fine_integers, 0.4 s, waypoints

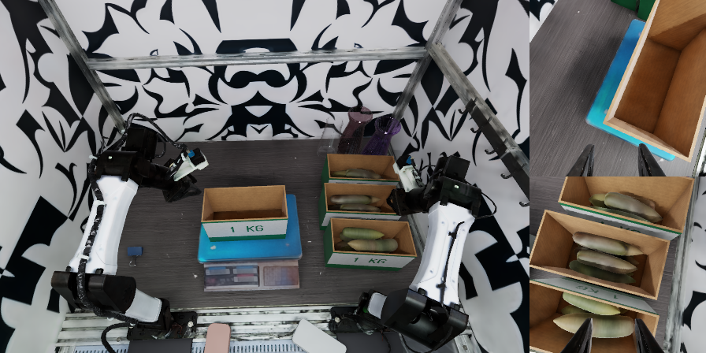R 267 -386 271, 49 9 -87, 17 -98 0, 35. L 312 184 304, 27 -55 -79, -92 -40 -3, 36. Camera -117 -9 959, 57 -1 -82, -3 -100 -1
26661,-38596,27125,-29803,-2626,-7989,3535,31189,18445,30424,22477,-14855,7977,3557

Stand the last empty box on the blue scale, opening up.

26735,-38570,27119,-29826,-2646,-7923,3618,29935,21634,30214,23404,-13551,8000,3606
